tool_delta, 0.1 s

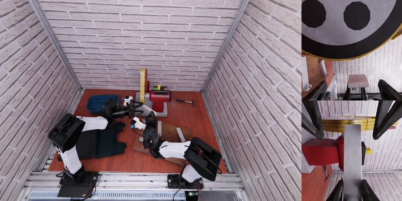R 31 662 447, 12 0 99, 1 -100 0, 27. L -38 669 499, 96 0 26, 1 -100 -3, 81. Camera 887, 3 76 65, 100 -3 0

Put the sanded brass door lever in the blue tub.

R505493482512504505473 L480495494500493497501
